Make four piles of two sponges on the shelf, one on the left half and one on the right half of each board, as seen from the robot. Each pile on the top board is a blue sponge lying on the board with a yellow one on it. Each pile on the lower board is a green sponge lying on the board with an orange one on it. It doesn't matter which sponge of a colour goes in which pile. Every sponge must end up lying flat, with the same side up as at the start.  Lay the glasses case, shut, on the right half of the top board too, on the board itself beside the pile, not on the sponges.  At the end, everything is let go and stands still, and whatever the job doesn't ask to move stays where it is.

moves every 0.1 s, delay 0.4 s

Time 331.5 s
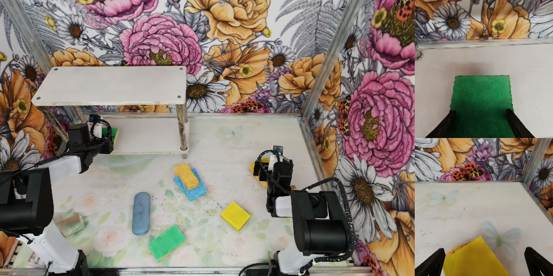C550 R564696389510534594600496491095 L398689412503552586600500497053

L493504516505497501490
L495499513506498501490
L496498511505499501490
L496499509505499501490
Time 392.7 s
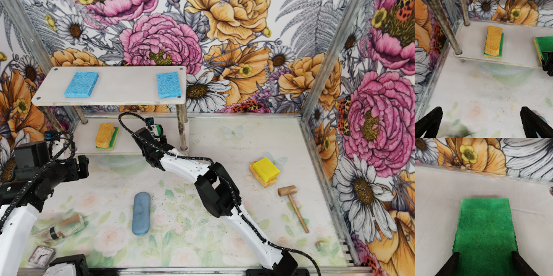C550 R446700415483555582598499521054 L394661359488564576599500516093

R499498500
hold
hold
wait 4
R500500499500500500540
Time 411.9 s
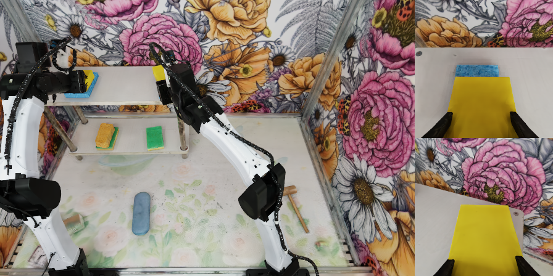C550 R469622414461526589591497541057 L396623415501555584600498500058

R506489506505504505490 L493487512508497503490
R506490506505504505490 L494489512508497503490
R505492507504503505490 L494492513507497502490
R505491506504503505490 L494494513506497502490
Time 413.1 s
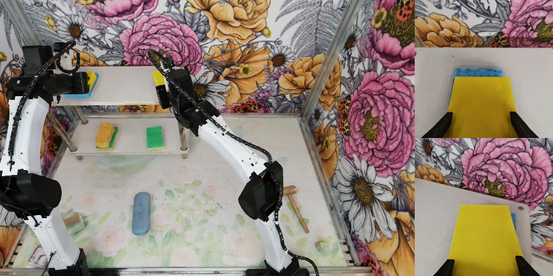C550 R468627416462527588591497541057 L395627418500554584600498501058

R505490501502502502490 L497492503503499501490
R503492500 L499492502503500501490
R502494498 L500491500
R501495498 L501491500
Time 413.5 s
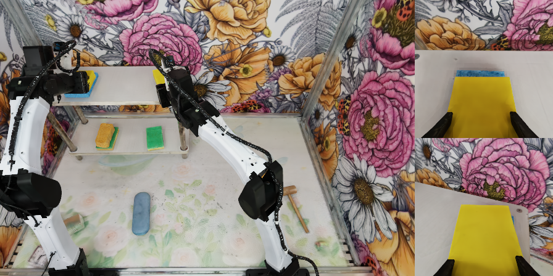C550 R468626417463525590592499539057 L394627420498553585600499503058

R500495498 L501493499
R500495498 L501495499
R500495498
R500495498
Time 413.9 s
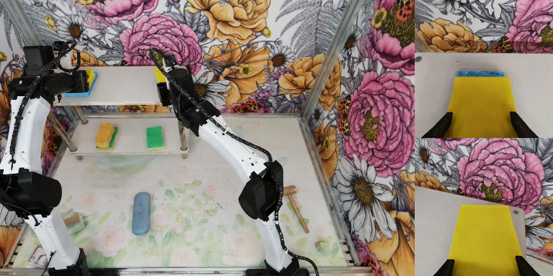C550 R469626417464523590593499537057 L393626421497551586600500503058

R500495498
R500495498
R501495498
R500497498
R500498498
hold
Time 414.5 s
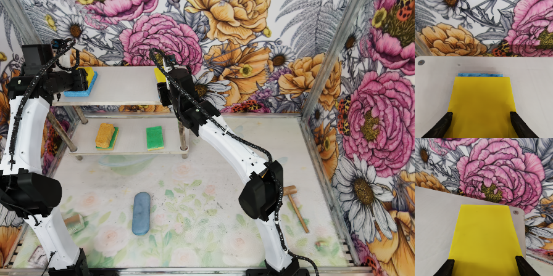C550 R469625417464523590593499537057 L393624421497550586600500503058

hold
hold
hold
hold
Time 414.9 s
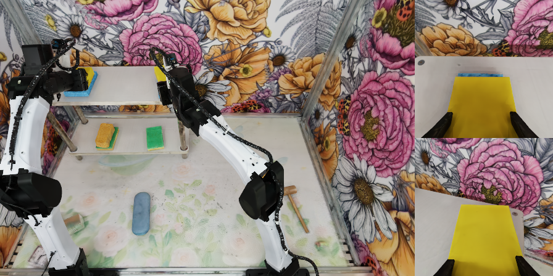C550 R469624417464522590593499537057 L393624421497550586600500503058

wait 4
R500500500500500500538 L500501499500500500537
R500500500500500500538 L500501499500500500537
R500500500500500500525 L500501499500500500524
hold
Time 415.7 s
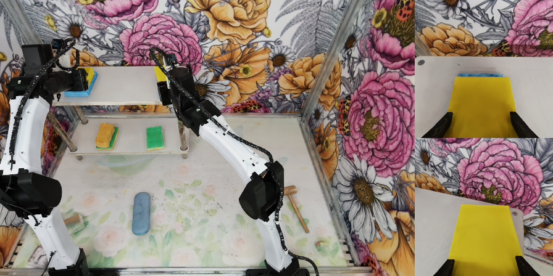C550 R469624417464523590593499537057 L393624421497550586600500503058

L500498499
L500497499
R506483492502499501500 L501480486503500500500
R511466483503499503500 L502464472505500501500
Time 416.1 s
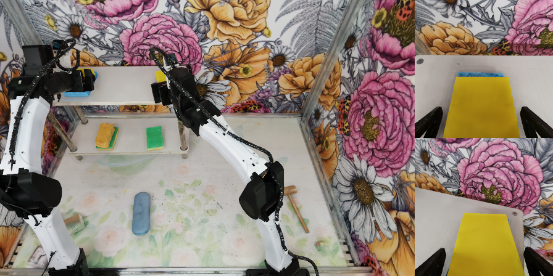C550 R469624417464523590593499537093 L393626421497551586600500503093

R516462476503498502500 L504459459505500501500
R519466472501497502500 L506460451505500501500
R517479475499497500500 L506471454
R519504477496496498500 L507489458
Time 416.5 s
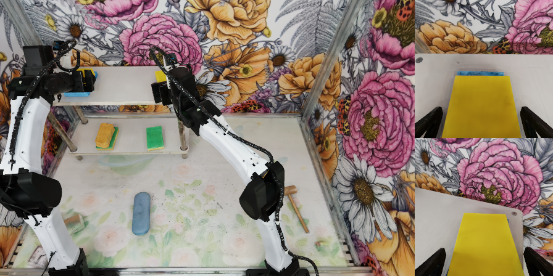C550 R470622415464522590593499538093 L394624419497551586600500503093

R521525479492494495500 L509503463499500499500
R521536483491494494500 L509511468
R523533485493494496500 L511512470
R523533484493494496500 L514508472503500499500
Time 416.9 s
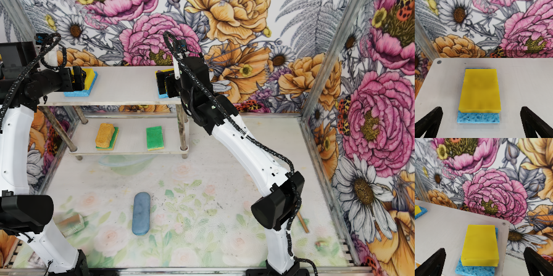C550 R478604404460514591592502540093 L395610404497543590600501503093

R521532485494494496500 L514511474503499499500
R521531488495495496500 L514514475503498499500
R521535490495495496500 L514515478504498498500
R520536493496496496500 L512518480503497498500
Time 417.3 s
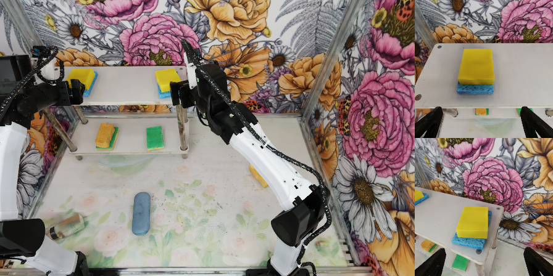C550 R488612397457524587590502543093 L399616391498547588600501502093

R520537495496496496500 L512520482503497497500
R520537496496496496500 L513521482503496497500
R518536497497496496500 L512522484502496497500
R519537497496496496500 L512523483502495497500
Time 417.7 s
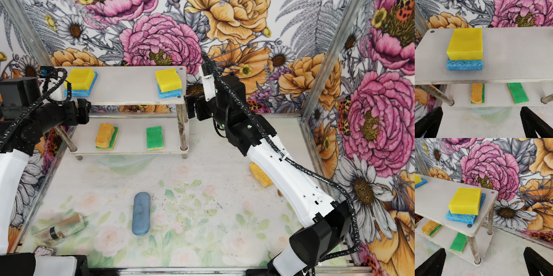C550 R497618392456529585589502545093 L404622382499548588600501501093

R520539497496496496500 L511523483502495497500
R519538498496497496500 L510524483501495497500
R520541497496497496500 L510524483501495497500
R520541497496496496500 L510525483501494497500
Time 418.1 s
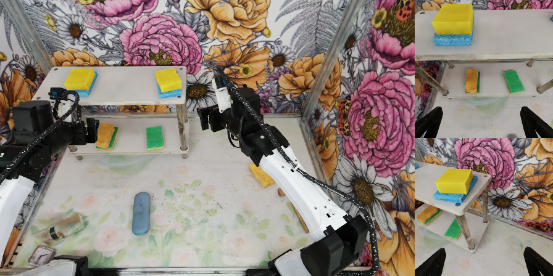C550 R506626388457534584589502546093 L409631373499548588600501501093

R520541497496496496500 L510526484500494497500
R521541497496497496500 L509527483500494497500
R521542497496496496500 L508527482500493498500
R520541497495496496500 L508527483499493498500
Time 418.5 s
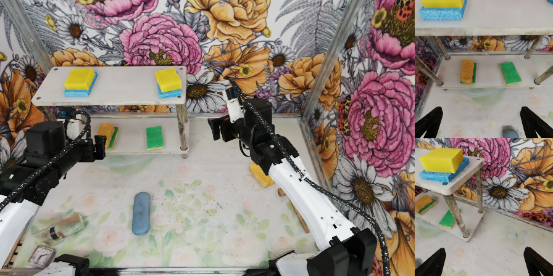C550 R515636385458539582589501546093 L415641365499548588600500501093

R521542497495496496500 L509527482499493498500
R521543495495496496500 L508529482499492497500
R521543494495496496500 L508530482499492498500
R521545495494495496500 L507531482498491499500
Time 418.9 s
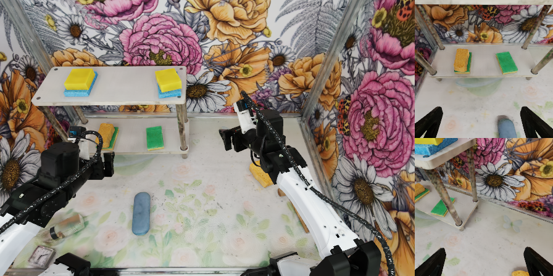C550 R525646383459543580589500545093 L421651357500549587600499501093

R521546496493495496500 L507532483498491500500
R519546497493495496500 L505532484497491500500
R519548496492495496500 L503536482496490502500
R519550495492494497500 L503535480497490502500
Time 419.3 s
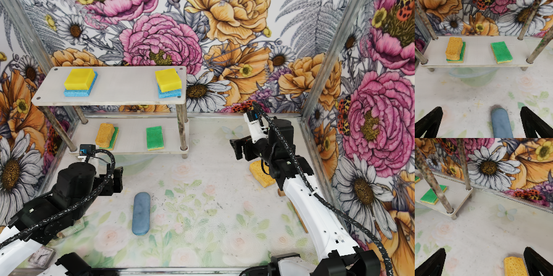C550 R532654381461548579589499545093 L426658351501549587600498500093

R518549495492495497500 L503533481497491503500
R519551494491495498500 L501535480497490504500
R520552492491494498500 L501535478498490504500
R517546493492495499500 L498529482499490504500
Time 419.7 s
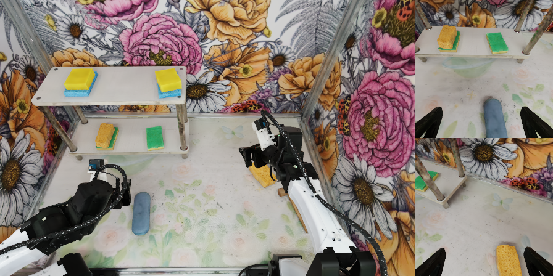C550 R542664380463553576589498545093 L432668344502551586600495501093

R518547491492495499500 L497529480500490504500
R518548490492494499500 L497528480501490503500
R514542492492495499500 L495522484501492504500
R513544491492495499500 L493522484502491505500
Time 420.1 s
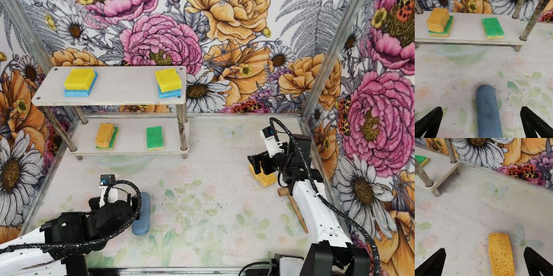C550 R551674378465558574590497544093 L439678336502554584600495501093

R513543490492494500500 L493522484503491505500
R516546489492494500500 L498524481503493505500
R517546490492495500500 L496523485503493505500
R507538491494495501500 L491515492504493505500
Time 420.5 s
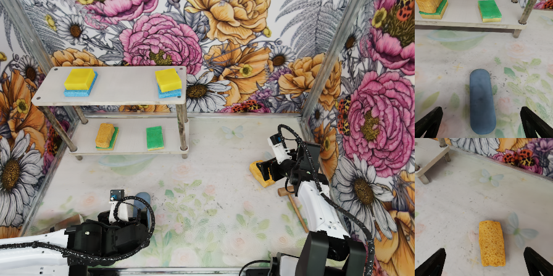C550 R558680377467561572589495545093 L442686331498556582600495505093

R502535493495494502500 L490510496504494503500
R500534494495495502500 L491509498505495504500
R501535494494496503500 L492511498504496506500
R499532492494496503500 L492509499504497506500
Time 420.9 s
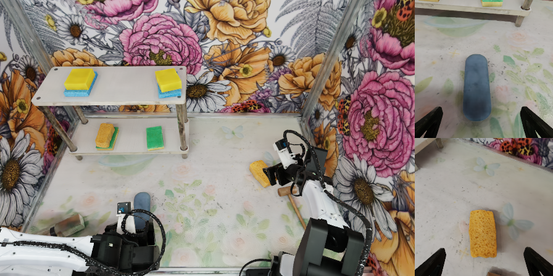C550 R565688376469564570589494545093 L446694324497558582600494508093

R496531492493496504500 L490507502504498507500
R494530493493496504500 L488506503504498508500
R493533492492497505500 L486507504504499510500
R493533492492497505500 L486507505504499510500
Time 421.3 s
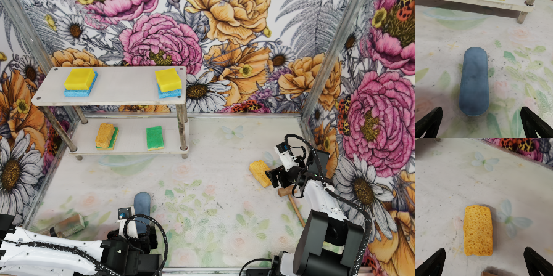C550 R567691376469564570588492546093 L447697323497558582599491510093

R492533491492497505500 L486507505504499510500
R492532491492497505500 L487505504504499511500
R492529491493497505500 L486503504504499511500
R492526491493497505500 L486501504504499511500
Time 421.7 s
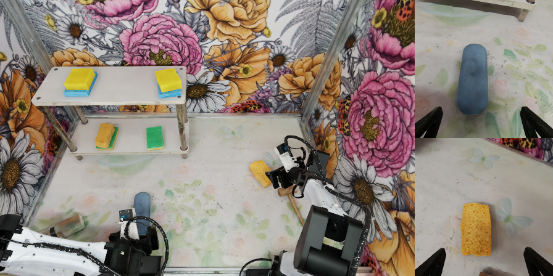C550 R568693377469565569588492547093 L448700323497558582599490511093

R492525490493497505500 L486499504504499510500
R492525490493497505500 L485499504504499511500
R491525490493497505500 L485499504504499511500
R492521490494498504500 L486499504504499510500
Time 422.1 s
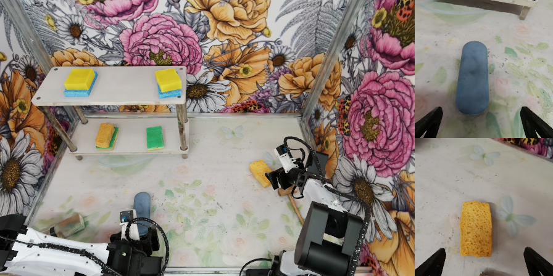C550 R568695377469566569588493547093 L448701323497558582599490511093

R495511494497499503500 L488498503503499508500
R497502498 L491498502502500505500
L494498501501500503500
L497499500
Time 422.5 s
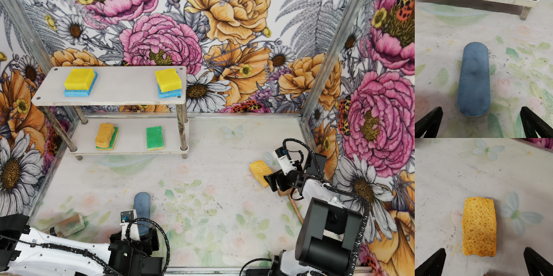C550 R566701375466568564587498549093 L447701323494556583599494511093

hold
hold
hold
hold
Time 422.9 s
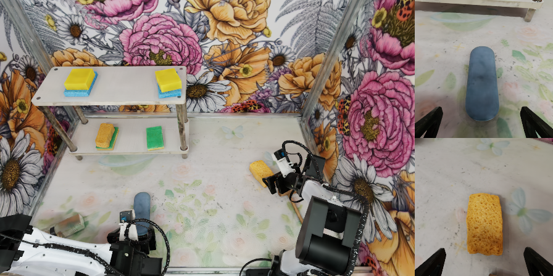C550 R566701374464568564587499549093 L444701324491554584599499511093

hold
hold
hold
hold
R499500504 L507498505500500494500
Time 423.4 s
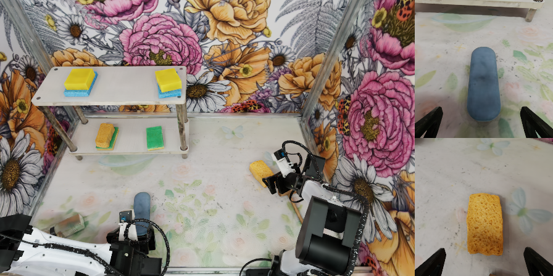C550 R565701374464568564587499549093 L444701324491554584599500511093

R498499509501500499500 L513496510501500489500
R497498513 L514495516501500488500
R496496517 L513496518502501491500
R497494521503501498500 L508500520502502497500
R499492525504502497500 L506504520502503501500
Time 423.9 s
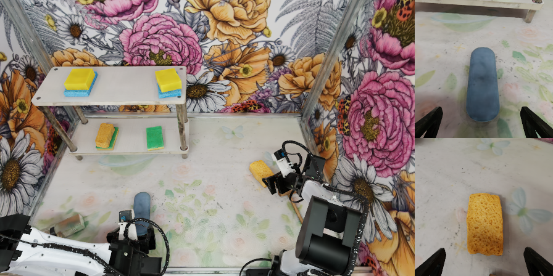C550 R565702375464568564587500549093 L445700325492554584599494513093

R500494525504502497500 L504509518501504504500
R501496524505502497500 L504513515500504505500
R503501521504503497500 L506516511500504504500
R504504518505503497500 L507520508499504503500
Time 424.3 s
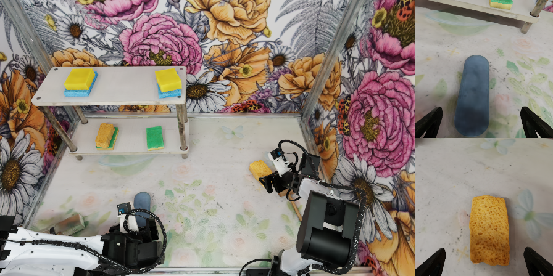C550 R563703377462568562586501551093 L446699330494553584598487515093

R505507515504503497500 L506522504499504501500
R504511511503502497500 L506522503499503500500
R503515506501502498500 L507521501499503499500
R502516503 L507520501498503499500
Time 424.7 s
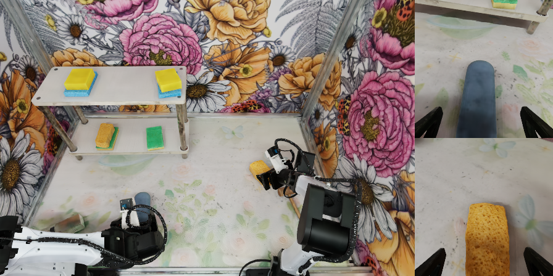C550 R561705381462568563586500551093 L444703335491552585599493515093

R502509504 L507513501499502498500
R503507504 L506512501498502498500
R503506504 L506512500498502498500
R502507503 L504512499498502499500
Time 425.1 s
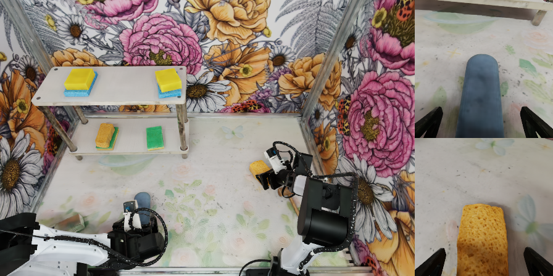C550 R562710383463567564586499550093 L443709335490552585599497514093

R502508501499502498500 L502513499497502500500
R502507502499501499500 L502512499497502501500
R502506502 L502512498497502501500
R501507501499501499500 L501512498497502501500
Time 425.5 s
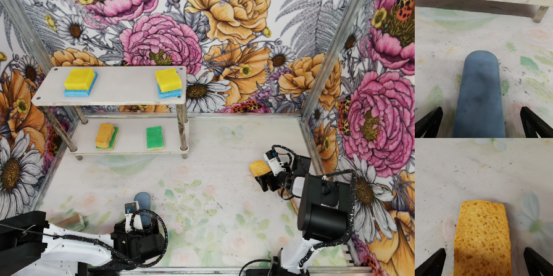C550 R562713383463567565587499550093 L443712336490552585599497514093

R501507500 L501512498497502501500
R501505501 L502510498497502500500
R502503501 L503509498497502500500
R502501502 L503507498498502499500
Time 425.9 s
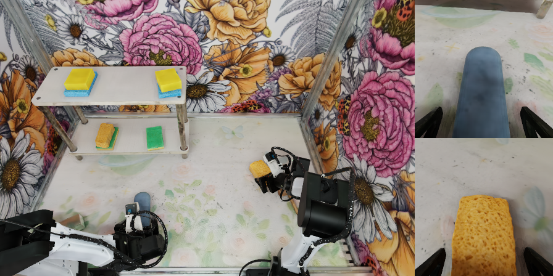C550 R561715382463568564587500550093 L443713336489552585599498514093

R502500502 L503507498498502500500
R502500502 L503507499498502500500
R502500502 L504506499498502500500
R502500502 L504505499498502499500
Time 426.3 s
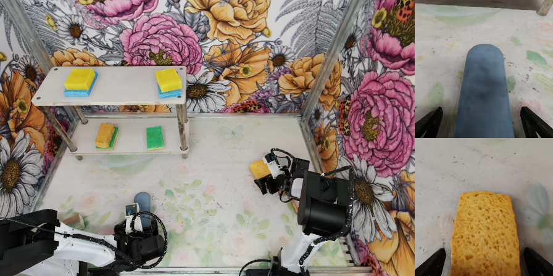C550 R561717382463568564587500550093 L442715336489552585599499514093

R501500501 L503503499
L502502499
hold
hold
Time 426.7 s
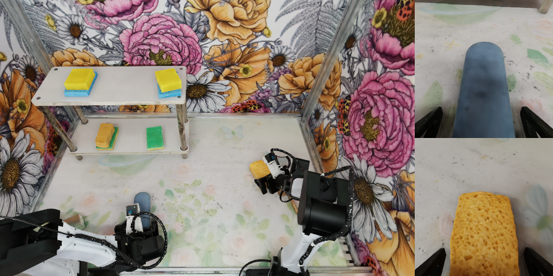C550 R562716382463568564587500550093 L443716335489553584599500513093

hold
hold
R500499501499500500460 L499500500500500500460
R500500501499500500460 L499500500500500500460
